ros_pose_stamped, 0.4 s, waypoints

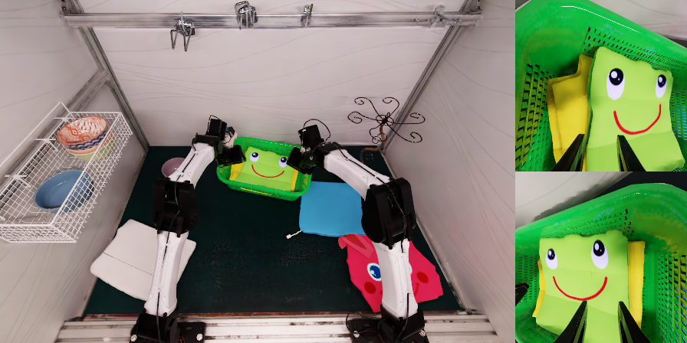R 550 -88 115, 53 29 -80, -24 -85 -47, 34. L 587 122 102, 42 -48 -77, -20 -88 43, 32. Camera -58 60 793, 64 -1 -77, -1 -100 0
right_pose: {position: {x: 0.5496, y: -0.0875, z: 0.1145}, orientation: {x: -0.930, y: 0.181, z: -0.247, w: 0.202}}
right_gripper: {position: 0.0344}
left_pose: {position: {x: 0.5874, y: 0.1221, z: 0.1022}, orientation: {x: 0.940, y: -0.043, z: 0.237, w: 0.242}}
left_gripper: {position: 0.0316}

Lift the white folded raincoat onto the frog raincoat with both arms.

right_pose: {position: {x: 0.4903, y: -0.0367, z: 0.1345}, orientation: {x: -0.940, y: 0.181, z: -0.199, w: 0.211}}
right_gripper: {position: 0.0390}
left_pose: {position: {x: 0.5528, y: 0.1476, z: 0.1422}, orientation: {x: 0.941, y: -0.041, z: 0.232, w: 0.242}}
left_gripper: {position: 0.0366}
